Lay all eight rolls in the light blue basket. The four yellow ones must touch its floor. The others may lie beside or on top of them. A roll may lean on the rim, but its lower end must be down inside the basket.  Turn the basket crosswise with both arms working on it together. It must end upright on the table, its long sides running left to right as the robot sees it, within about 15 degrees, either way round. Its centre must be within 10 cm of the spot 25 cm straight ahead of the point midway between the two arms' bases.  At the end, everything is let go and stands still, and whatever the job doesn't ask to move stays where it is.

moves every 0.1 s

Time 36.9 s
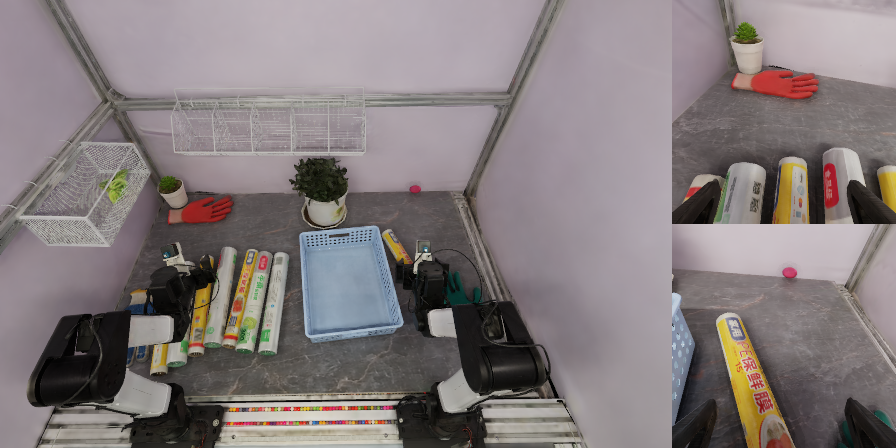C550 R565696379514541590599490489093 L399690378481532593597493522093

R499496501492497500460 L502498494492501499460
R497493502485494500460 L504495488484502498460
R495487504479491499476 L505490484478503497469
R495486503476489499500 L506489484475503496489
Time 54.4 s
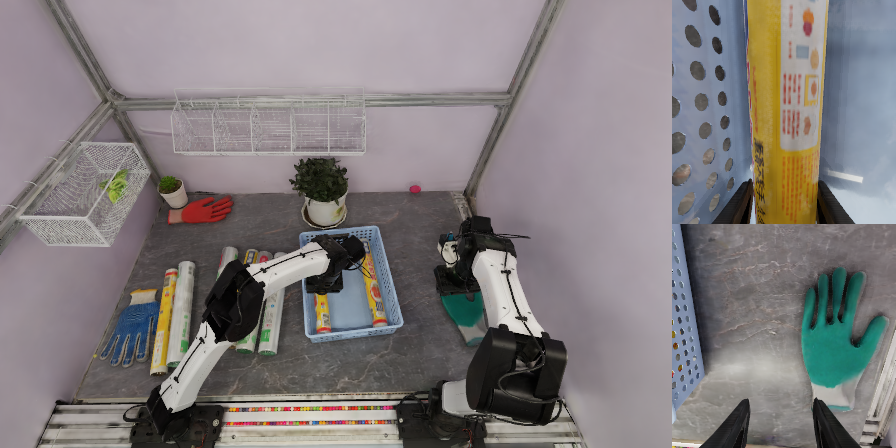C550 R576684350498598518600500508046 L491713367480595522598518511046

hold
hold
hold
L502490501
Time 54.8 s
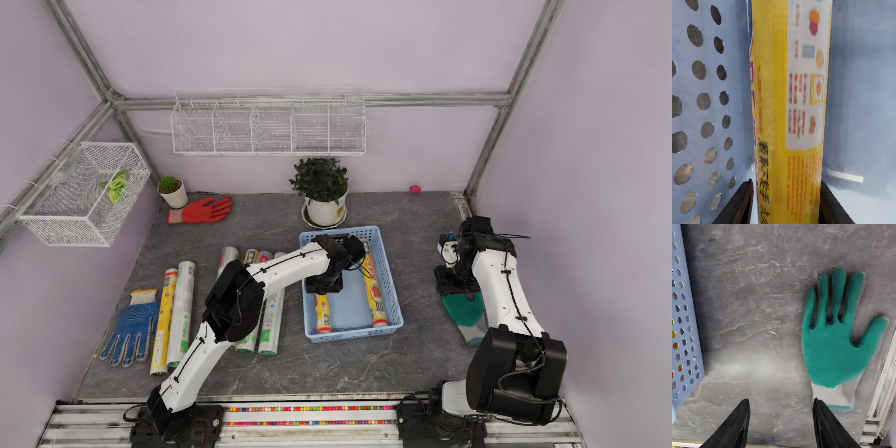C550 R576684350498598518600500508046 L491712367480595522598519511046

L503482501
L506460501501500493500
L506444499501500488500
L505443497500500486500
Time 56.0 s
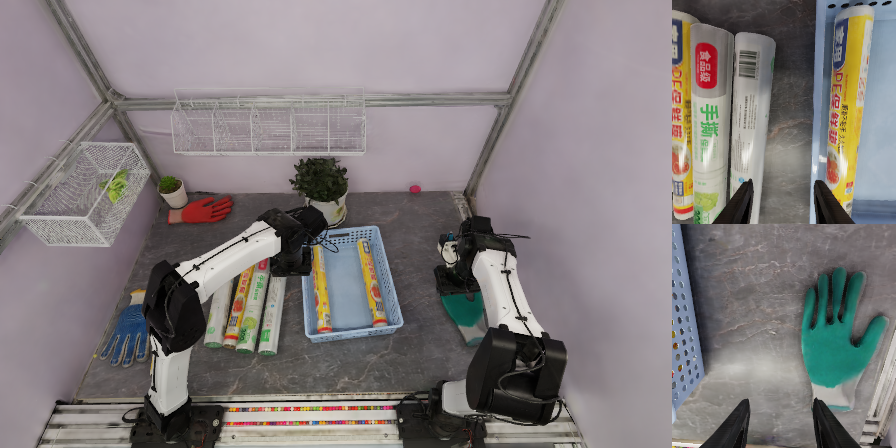C550 R576684350498598518600500508046 L472686365491597521599507509046

L468493499502507494500
L468493499502507494500
L466493499502507494500
L466493498502507494500
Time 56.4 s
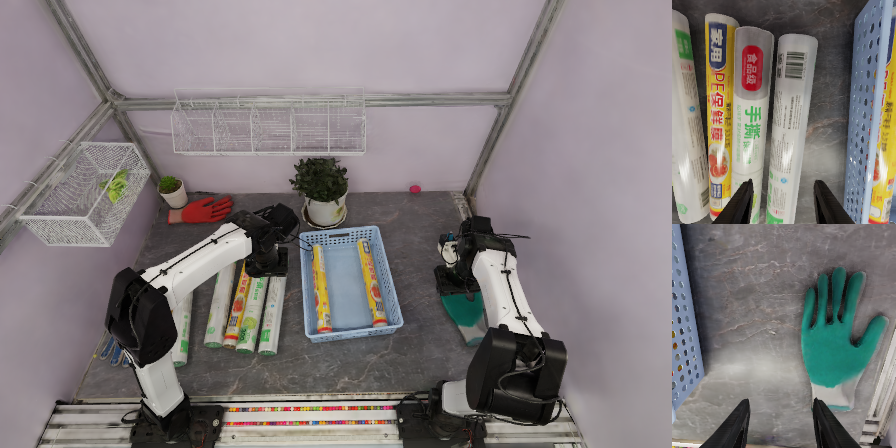C550 R576684350498598518600500508046 L458685364493597522600506506046

L466494498502507494500
L467495498502508494500
L471495498502508494500
L481496499502507495500
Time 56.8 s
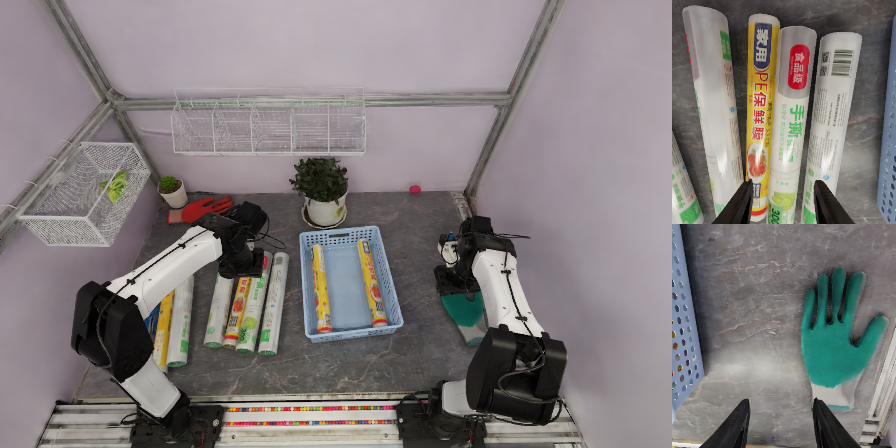C550 R576684350498598518600500508046 L444684363495597522600505503046

L487497500502507495500
L490498500502506495500
L490499499501505495500
L491498499502504495500
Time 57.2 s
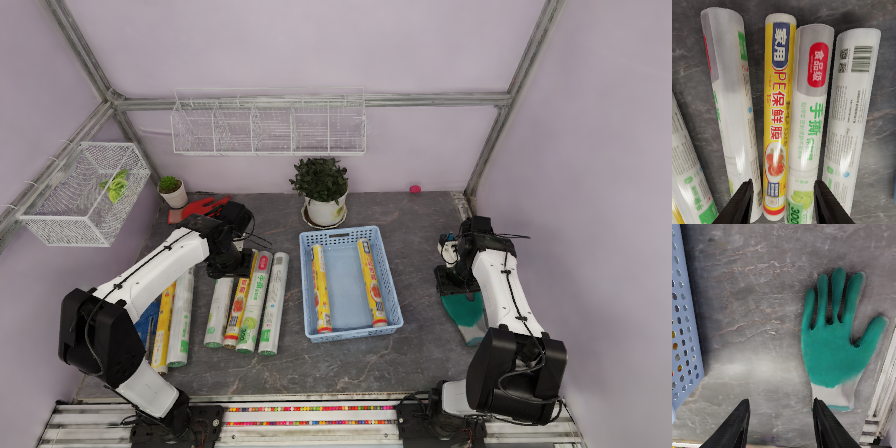C550 R576684350498598518600500508046 L438683362496598522600505499046

L495498500502504495500
L497498500502504495500
L501498501502503495500
L500499500502503495500
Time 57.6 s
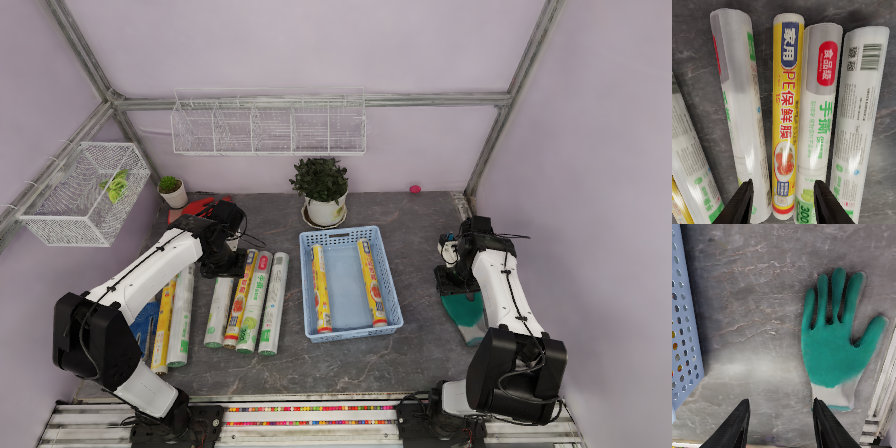C550 R576684350498598518600500508046 L436683362496598522600504498046

L499499500502503495500
L497499500502502495500
L499498501502502495500
L503498501502502495500
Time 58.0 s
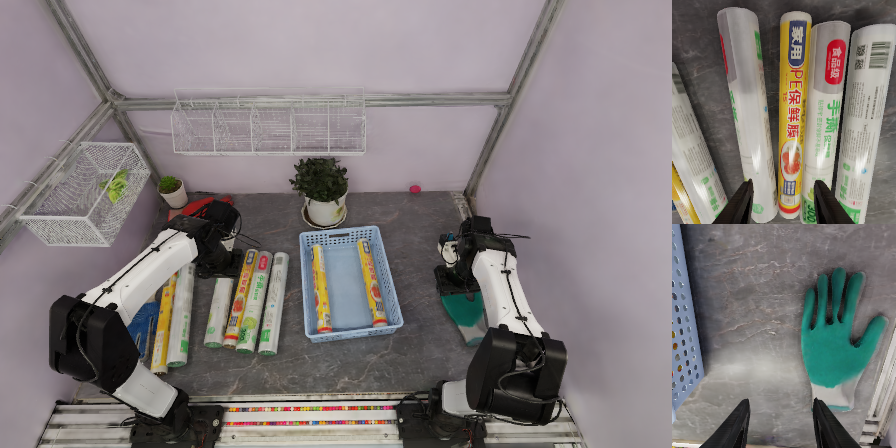C550 R576684350498598518600500508046 L433683362497598522600504497046

L505499501502502495500
L506499501502502496500
L505499501503501496500
L505499501503501496500
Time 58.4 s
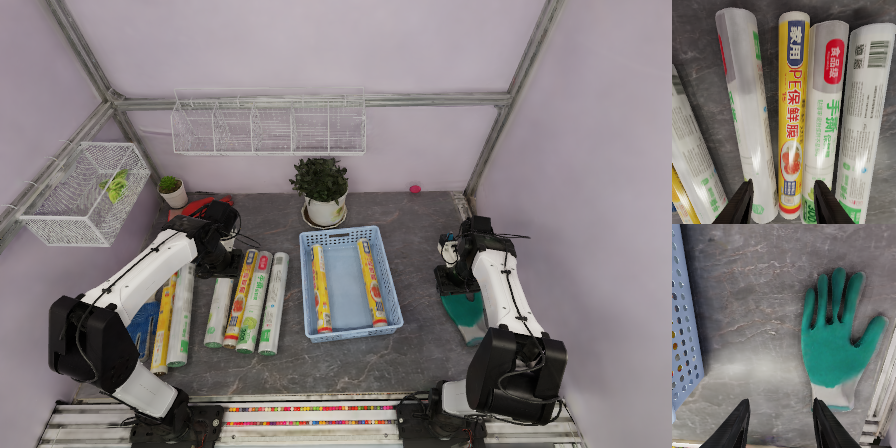C550 R576684350498598518600500508046 L433683362498598522600503496046

L505498501502501496500
L504498502502501497500
L502499502
hold
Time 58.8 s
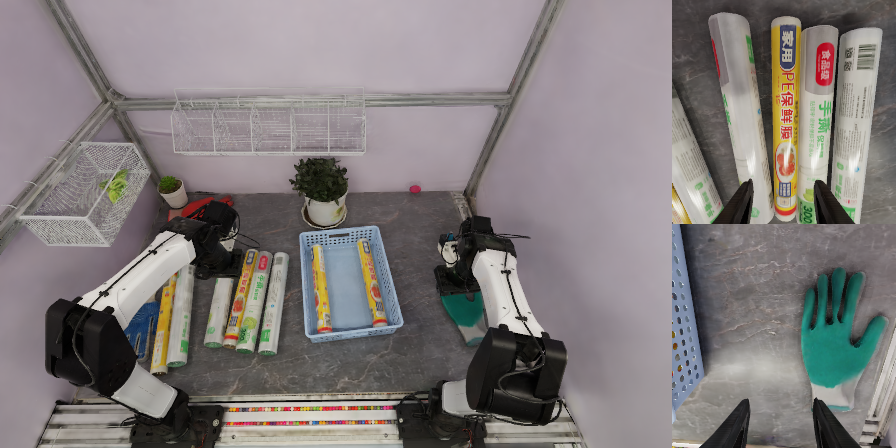C550 R576684350498598518600500508046 L434682362501597524600501495046

hold
hold
hold
L500515499
L500530500
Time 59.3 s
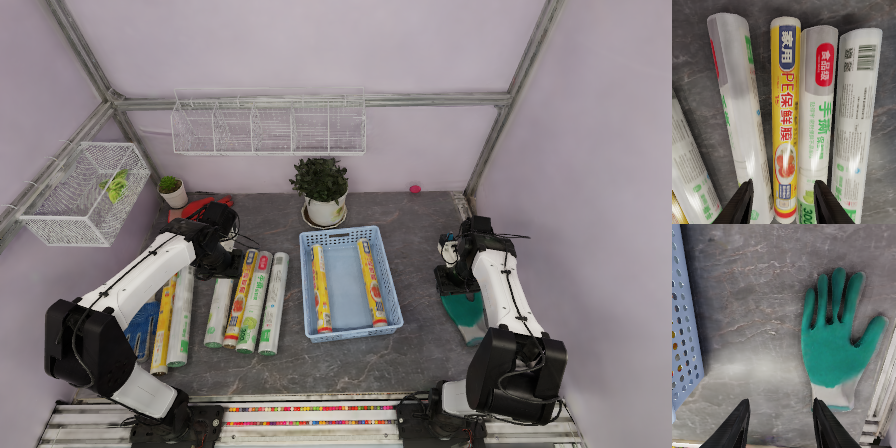C550 R576684350498598518600500508046 L434685362501597524600500495046

L500542500
L501544504
L502543509
L502544511
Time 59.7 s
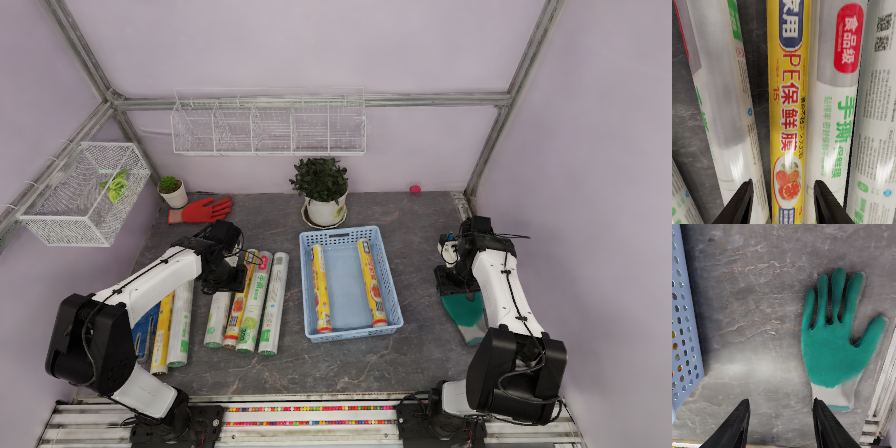C550 R576684350498598518600500508046 L434698360501598522600500495046

L502545511
L502543510
L502535510
L502528509
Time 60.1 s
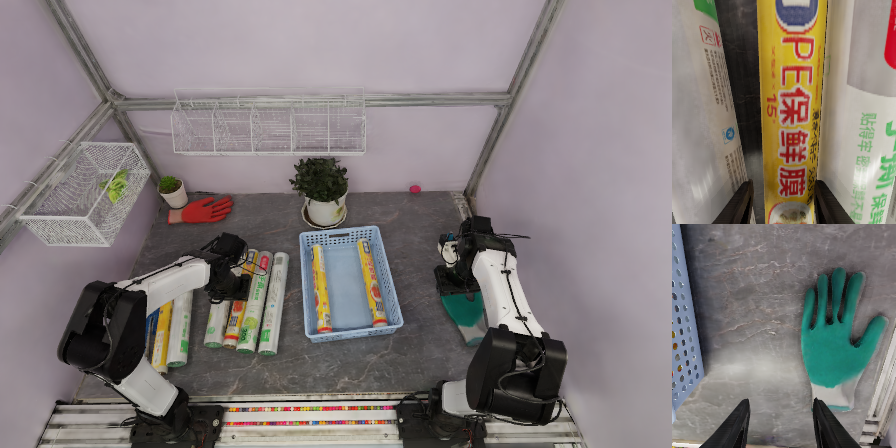C550 R576684350498598518600500508046 L434710360501597523600500495046

L502521508
L502518506
L501516504
L500516502
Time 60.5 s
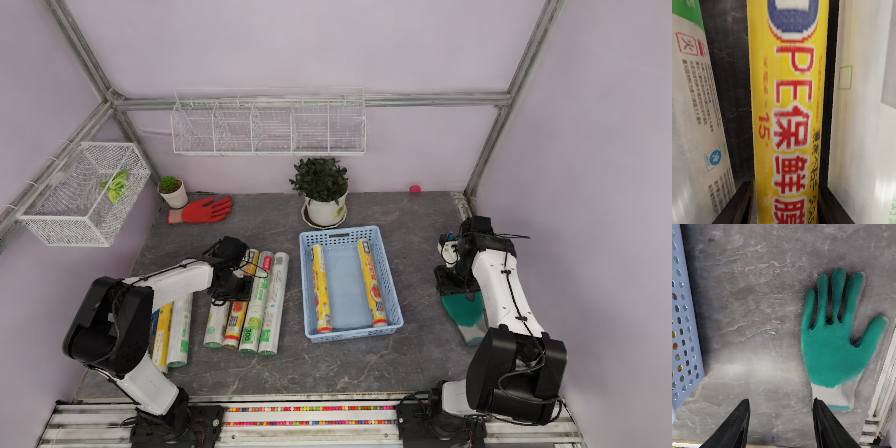C550 R576684350498598518600500508046 L435713362502597525600500495046

L500514500
L499512499
L499510499497500501460
L499510498497500501460
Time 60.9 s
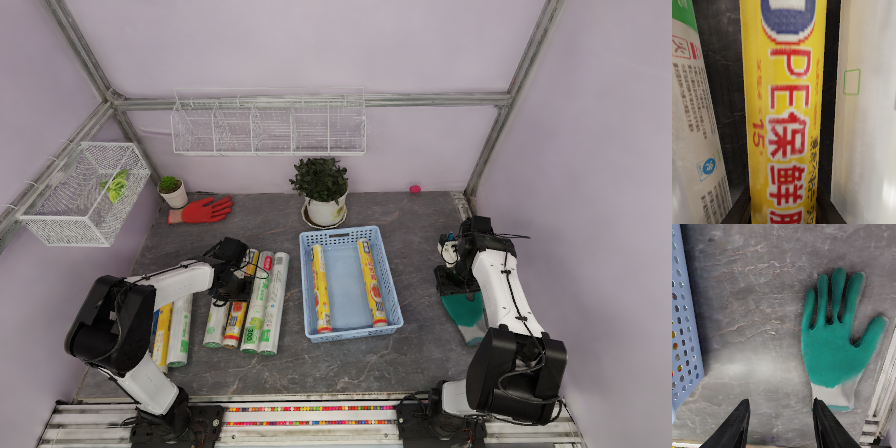C550 R576684350498598518600500508046 L435714362502597526600499495038

L499510498497500501462
L499509498497500501462
L499509498497500501462
L499485498497500501490
L499461498497500501490
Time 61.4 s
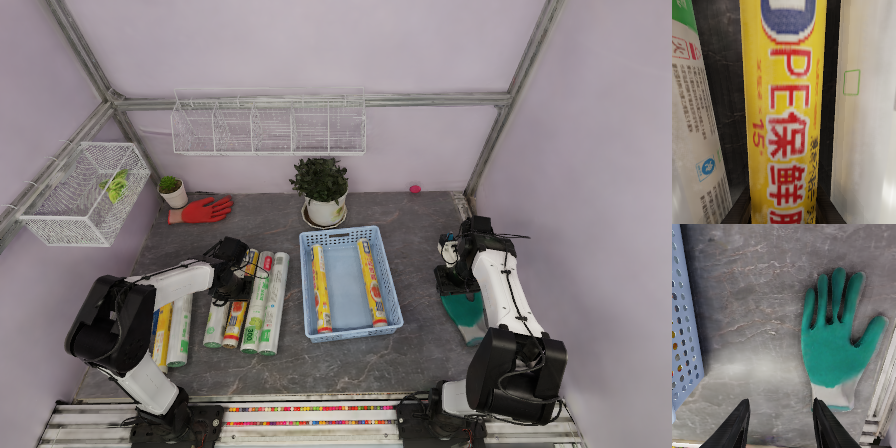C550 R576684350498598518600500508046 L435714362502597524600499495038

L515444499497496501490
L531432503500493501490
L547433502501489500490
L554441496499486501490
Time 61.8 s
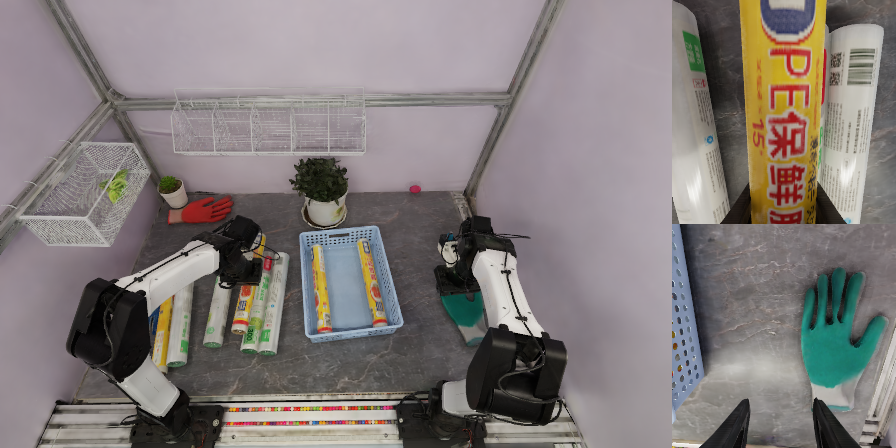C550 R576684350498598518600500508046 L447695366503596526600497498038

L536461492497485502490
L518479491496486504490
L500494489495489505490
L493496493497492505490
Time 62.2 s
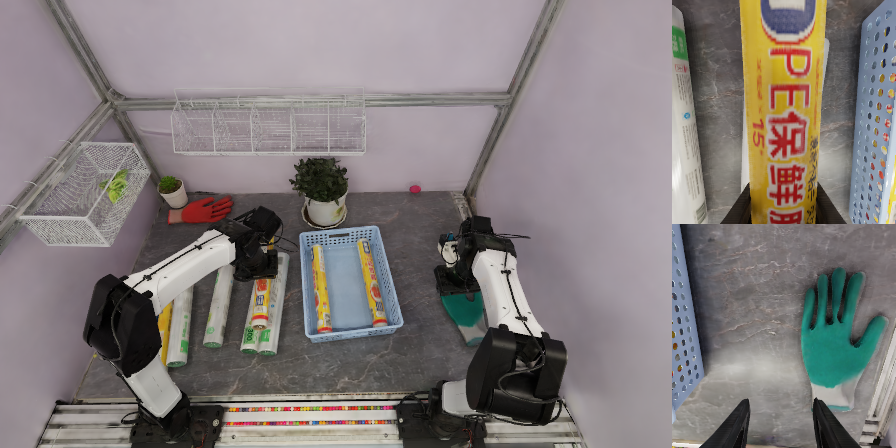C550 R576684350498598518600500508046 L455689364501597523600498507038

L496494498500495504490
L498492501501497503490
L499492502502498502490
L500492503502498502490
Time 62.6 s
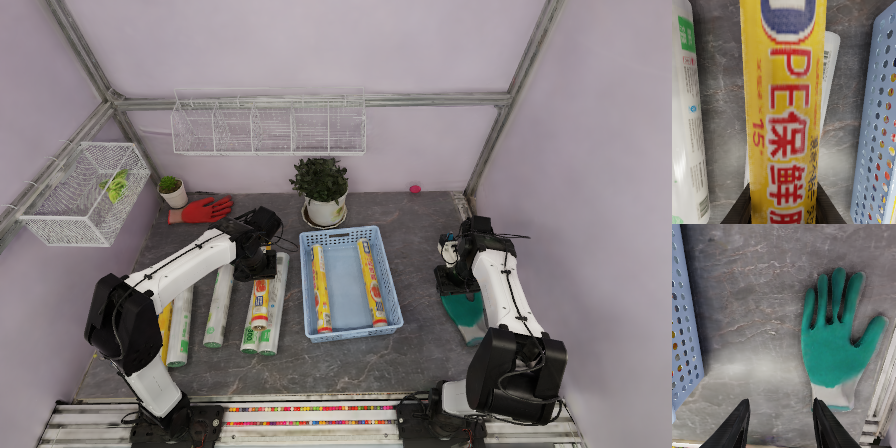C550 R576684350498598518600500508046 L454688364498598522599499510038

L500494502
L500496501
hold
hold
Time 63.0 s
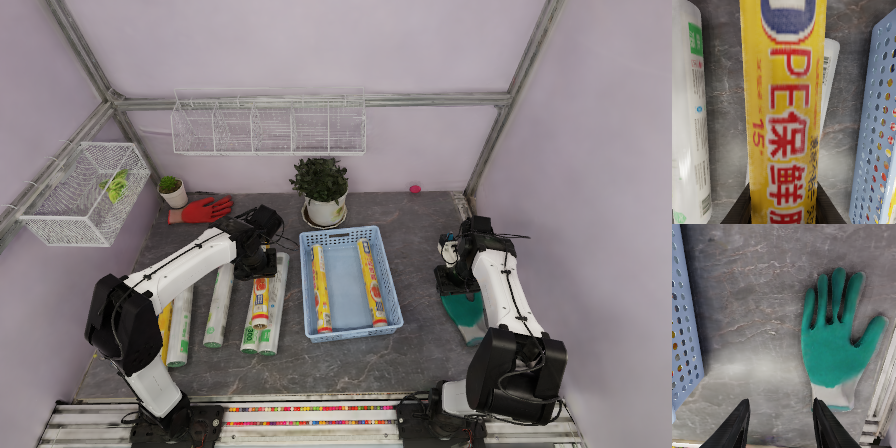C550 R576684350498598518600500508046 L454687364497597523599501511038

hold
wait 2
L516499502501500500490
L530499504503500500490
L542499506504500500490
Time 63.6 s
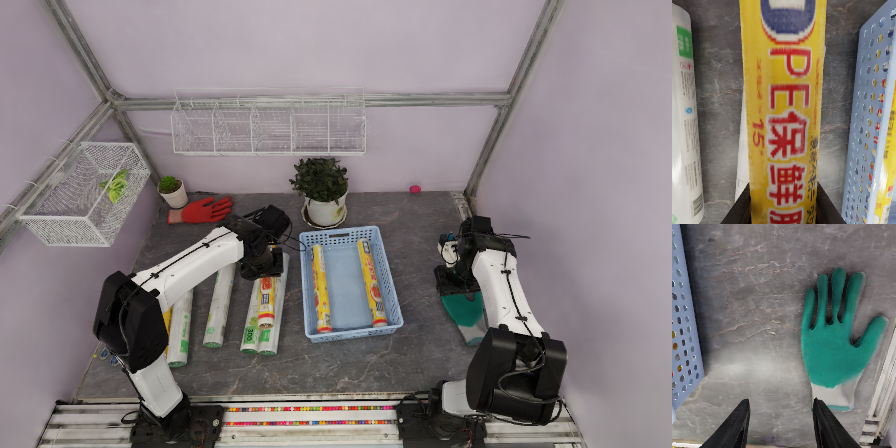C550 R576684350498598518600500508046 L457687365496597524599501510038

L543499505504499500490
L540498507504498500490
L537498507505497500490
L537498507505497501490
